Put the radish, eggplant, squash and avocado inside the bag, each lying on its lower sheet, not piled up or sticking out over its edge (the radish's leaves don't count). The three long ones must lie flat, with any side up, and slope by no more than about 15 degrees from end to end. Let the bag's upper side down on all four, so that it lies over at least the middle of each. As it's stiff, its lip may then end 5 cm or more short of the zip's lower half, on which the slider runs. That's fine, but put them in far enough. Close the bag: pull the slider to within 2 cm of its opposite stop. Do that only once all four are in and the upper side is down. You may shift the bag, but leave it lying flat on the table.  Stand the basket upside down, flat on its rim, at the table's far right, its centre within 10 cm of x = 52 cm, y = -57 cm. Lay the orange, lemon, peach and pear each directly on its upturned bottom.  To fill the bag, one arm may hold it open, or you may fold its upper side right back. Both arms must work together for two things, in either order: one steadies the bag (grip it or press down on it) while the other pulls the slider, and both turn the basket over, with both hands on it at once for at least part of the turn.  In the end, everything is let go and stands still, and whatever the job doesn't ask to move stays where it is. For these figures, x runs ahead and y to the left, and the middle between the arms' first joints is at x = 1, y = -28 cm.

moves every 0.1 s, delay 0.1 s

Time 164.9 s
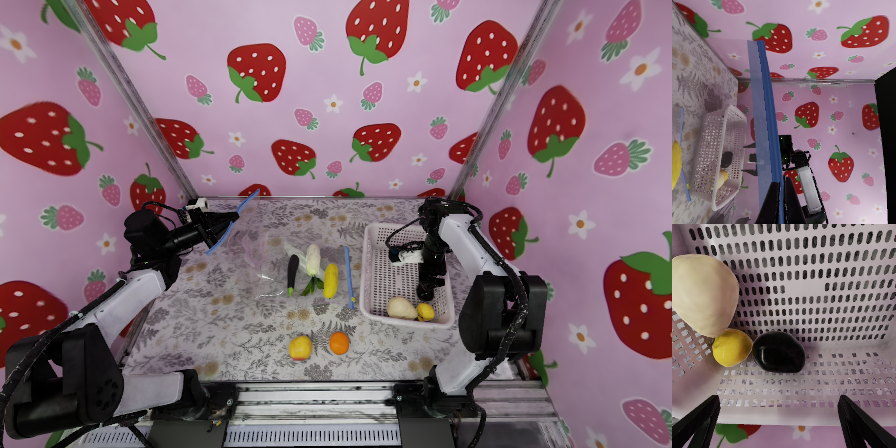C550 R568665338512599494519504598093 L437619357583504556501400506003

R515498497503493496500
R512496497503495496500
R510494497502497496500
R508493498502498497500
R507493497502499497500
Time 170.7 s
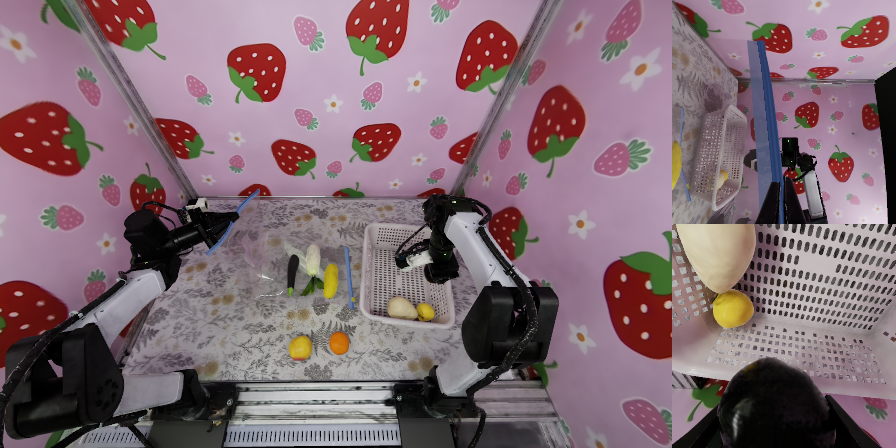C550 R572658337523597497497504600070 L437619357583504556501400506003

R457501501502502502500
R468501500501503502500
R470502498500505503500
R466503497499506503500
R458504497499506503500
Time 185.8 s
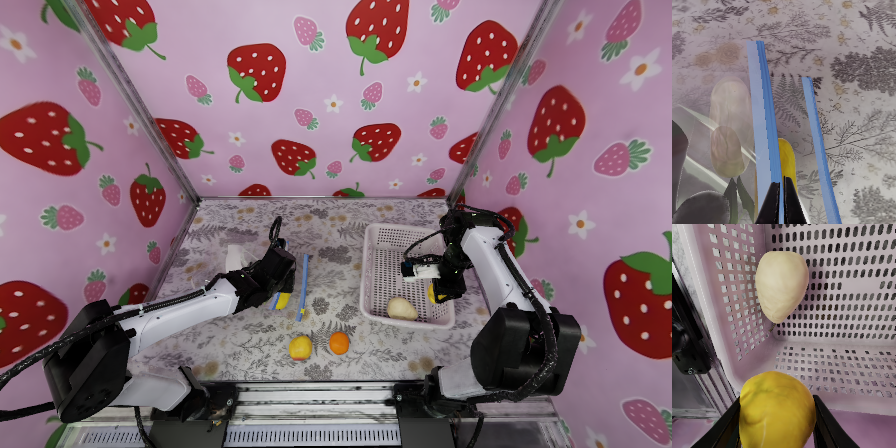C550 R569658320499599485517515597050 L459677342504576565600501493003

L459497496502504501498
L463497496502504501498
L469497497502504501498
L476497497502505501498
L486498498502505501498
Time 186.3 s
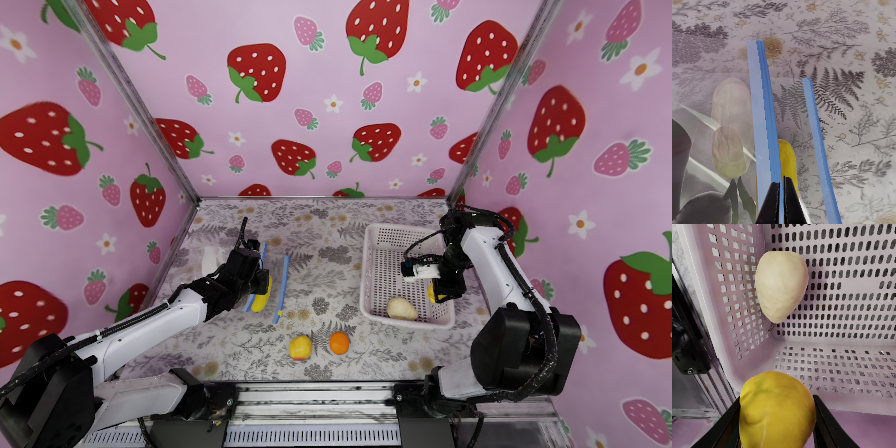C550 R569658321499599485517514597050 L442677341504576565600500493003

L489498498502505500498
L490498498502504500498
L489498499502503500498
L490497499502502500498
L492498499502502501498
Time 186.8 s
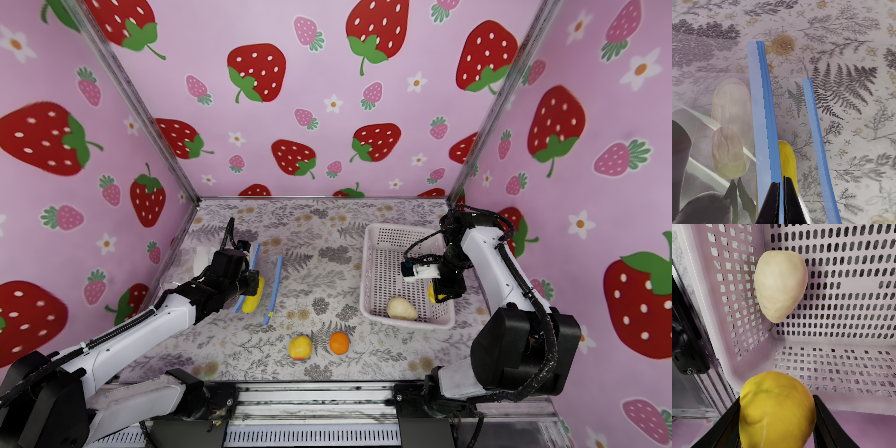C550 R569659321499599486517514598050 L437677340505576565600500492003

L492498499
L492499499
L491499499
L493499498
L496499499
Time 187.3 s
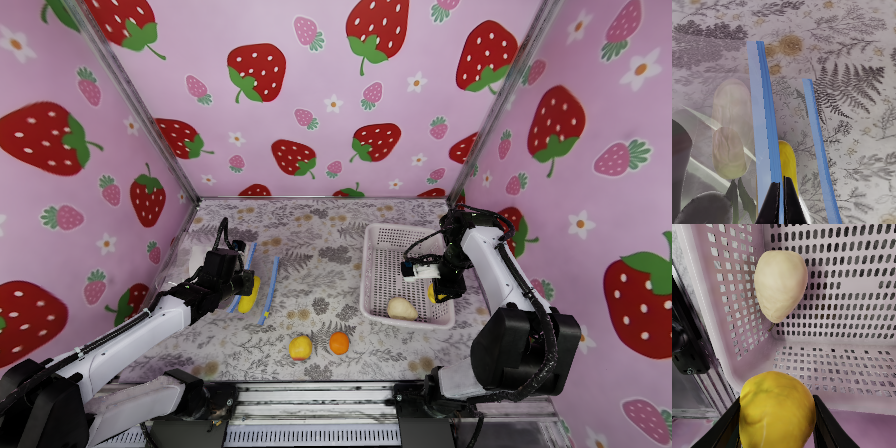C550 R569659321499599486517514598050 L433676340505576565600500492003

L499499499
hold
hold
hold
hold
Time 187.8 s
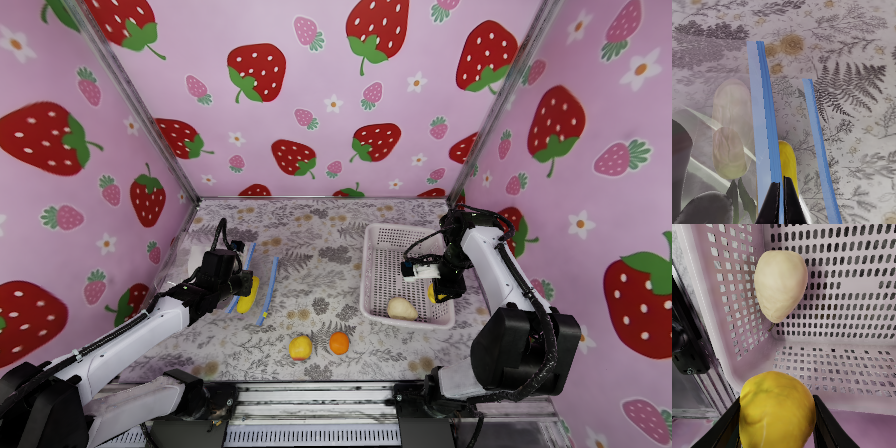C550 R569659321499599486517514598050 L432676340506576565600501491003

L500498501
L500498501
L501498501
L501498501
L501498501
L500499501
L506502501501501502498
L513506501501501504498
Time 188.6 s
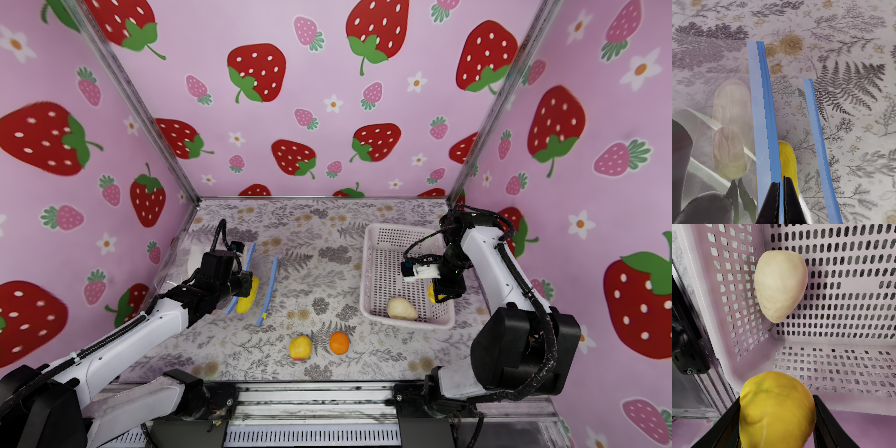C550 R569659321499599485517514598050 L432676340506575565599501490003

L516510501501501507498
L518514501500500508498
R485500500 L512514501500498509498
R470500500 L509512501501496508498
R458500500 L507509502501496507498
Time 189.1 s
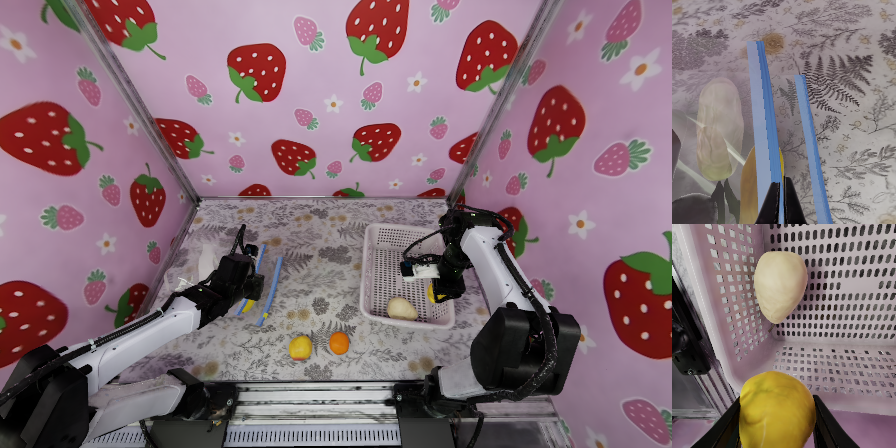C550 R568659321500599485517514598050 L440679339504575566598508484003

R454500500 L507509502501496507498
R454500500500504501500 L507508503501496507498
R454500500500505501500 L508507503502496507498
R452500501500505502500 L504504504502496505498
R451500501500505502500 L501500505502496503498
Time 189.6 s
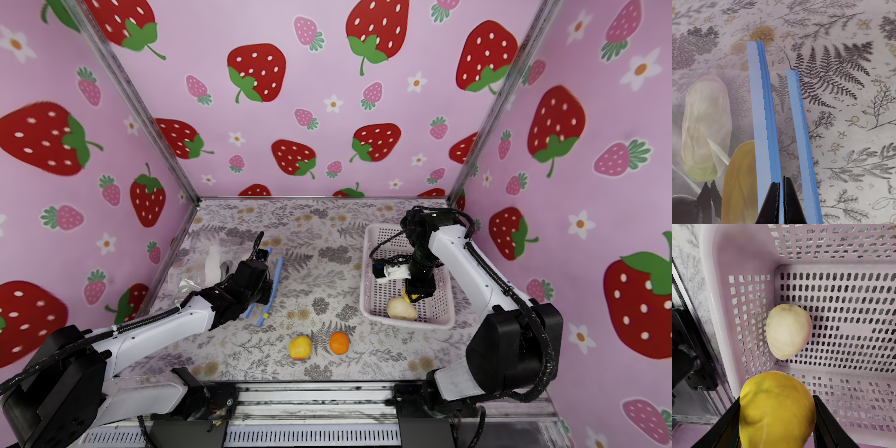C550 R550659321503599485513514598050 L444684338499575567597516484003

R452500501500505503500 L498498505502496502498
R452500501500505503500 L498499505501496502514
R452500501500505503500 L498500504501497502514
R451500500500505503500 L498501503500497502511
R450500500500505503500 L499501502
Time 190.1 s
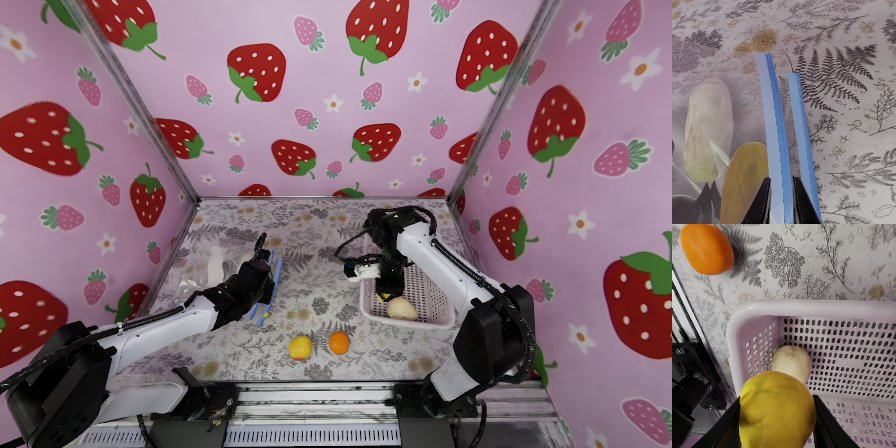C550 R532659322503599486514514598050 L444683339497573568597517486015

R450499499500505503500
R451499500499504503500
R452501499499504503500 L494486502
R453503498499504502500 L488472502
R454504496498504502500 L483460501
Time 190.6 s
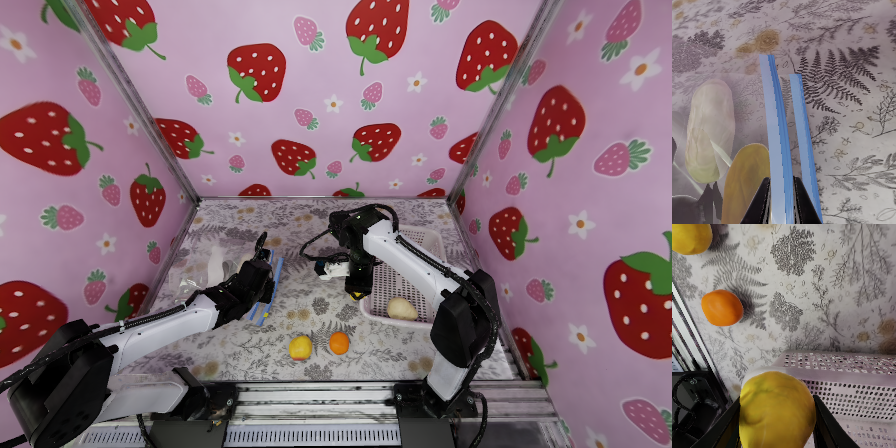C550 R513659323502599487515513598050 L443682340496573568597518487016

R467503497498503502500 L484468498
R468505497498503502500 L475484495493500499500
R466508496498503502500 L465500493486500498500
R457511496498502502500 L456504493482499496500
R466509495498501502500 L473500493486502496500
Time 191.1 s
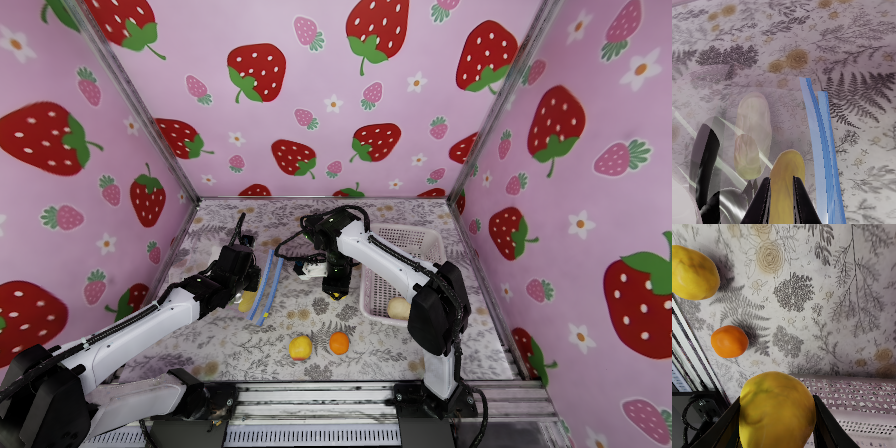C550 R500661324502599487517512598050 L432672343492574566599516494016

R468512496498502502500 L479499493487504494495
R468513497499502503500 L477502492487504494495
R461516499499502503500 L465504494485502493500
R466515497499501503500 L473505494487503494500
R471521497499501503500 L477508493486504494500
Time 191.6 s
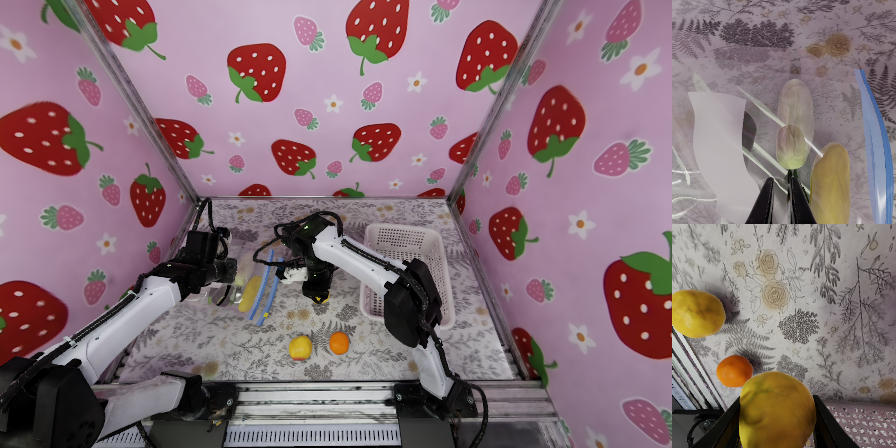C550 R487667324503599486517513598050 L417671345493582556600509499011

R476525497499501503500 L476508493486504493500
R475531498499501504500 L469507495485503492500
R478528497499500503500 L475505494488503493500
R484532496498500503500 L478505493487504492500
R490535496498500503500 L477506492486504491500
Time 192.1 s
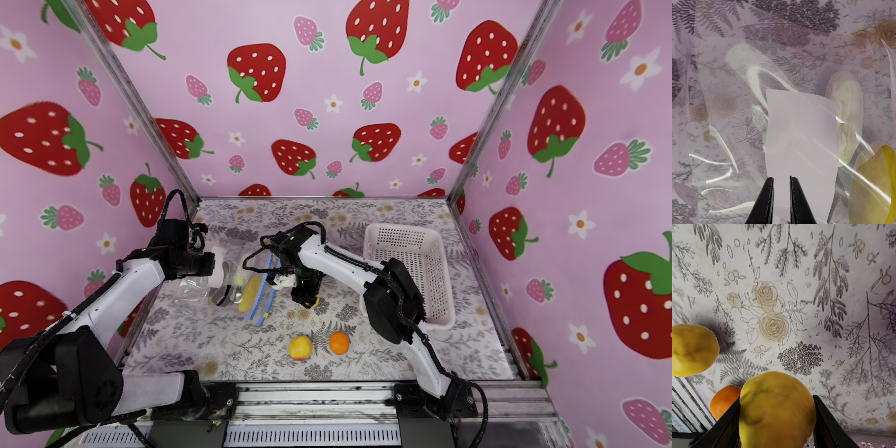C550 R481676324503599487518513598050 L403672346494588546600505503011

R493540496498500503500 L470505495485502490500
R493534497499500503500 L477506493488502491500
R492526498499500503500 L480507491487503491495
R491518499500500504500 L479508490486502489495
R492516498500500504500 L471508493484501488500
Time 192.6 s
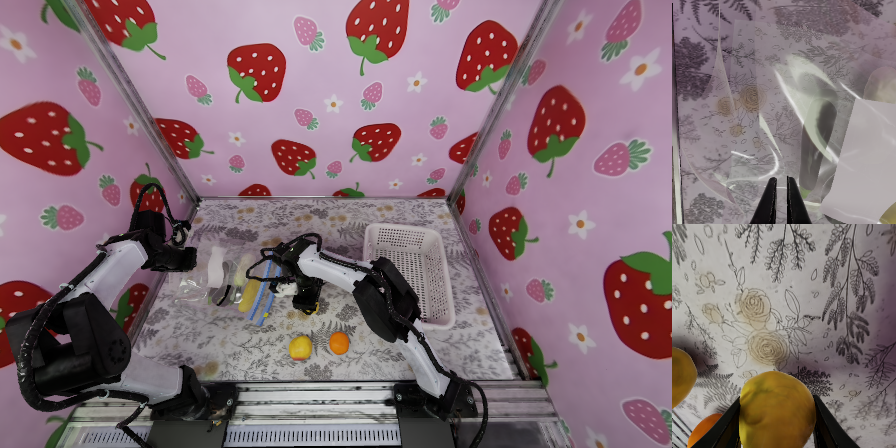C550 R480688324503599486518513598050 L388673347499594534600500505005

R495514496 L478507490487501490500
R496511495 L487518488488502490496
R495508496 L493527486489503490500
R496508495 L491534490490502490500
R497508494497500501516 L495541491492501491500
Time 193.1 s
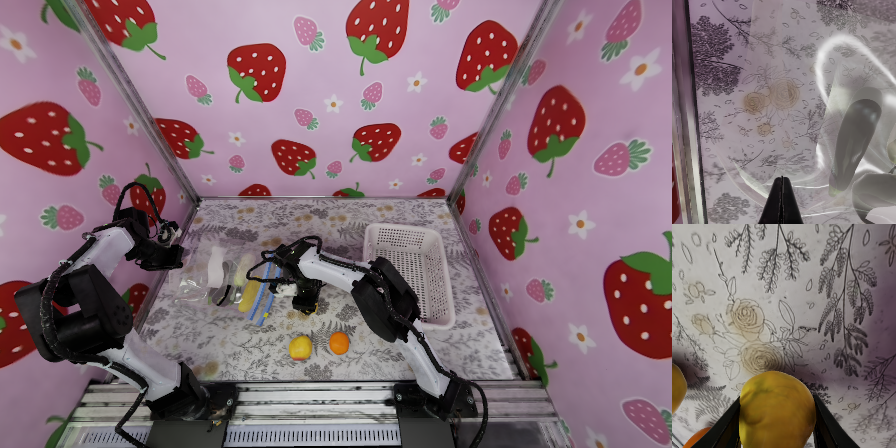C550 R479690325501599488518512598050 L376678348503597523600495508000

R498508494497500501516 L501542493496502493500
R498508494497500501511 L507544495499503495500
R497506494 L510535493499502494500
R497506494 L510530493498502494500
R498506494 L509523495499502494500
